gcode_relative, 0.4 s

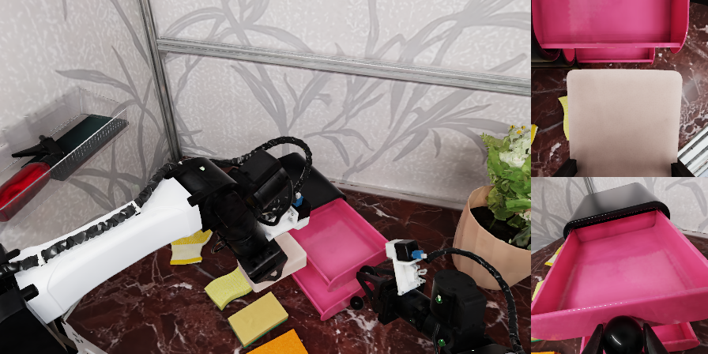R 324 -64 149, 63 71 -31, 69 -70 -20, 30. L 249 127 226, 25 -25 -93, -69 -72 0, 59. Camera -110 29 760, 72 20 -66, 27 -96 0

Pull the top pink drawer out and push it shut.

T1 G91 G1 X0.4 Y-0.2 Z-0.1 A0.1 B-0.2 C0.4 S0.0
T2 G91 G1 X44.2 Y-33.5 Z-0.4 A-0.1 B0.0 C-0.3 S53.8
